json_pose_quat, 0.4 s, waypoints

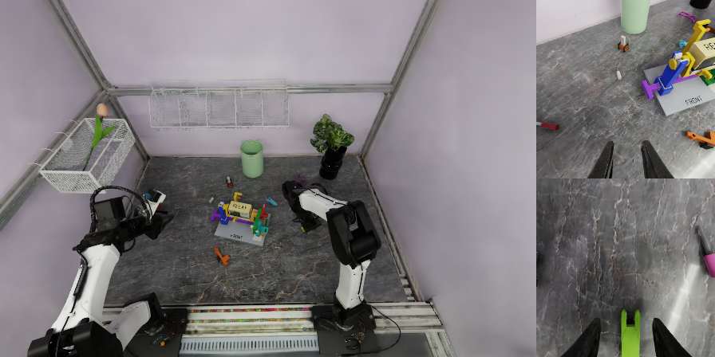R 334 -244 34, 14 -38 -91, -95 -32 -1, 49. L 287 284 186, 67 -43 -61, -54 -84 -1, 23. Camera -117 -55 878, 63 -1 -77, -2 -100 0
{"right": {"position": [0.334, -0.244, 0.034], "rotation": [0.116, 0.794, -0.571, 0.172], "gripper": 0.049}, "left": {"position": [0.287, 0.284, 0.186], "rotation": [0.122, 0.860, -0.253, 0.426], "gripper": 0.023}}

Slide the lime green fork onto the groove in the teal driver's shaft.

{"right": {"position": [0.333, -0.249, 0.018], "rotation": [0.121, 0.795, -0.569, 0.171]}, "left": {"rotation": [0.121, 0.859, -0.254, 0.427], "gripper": 0.024}}
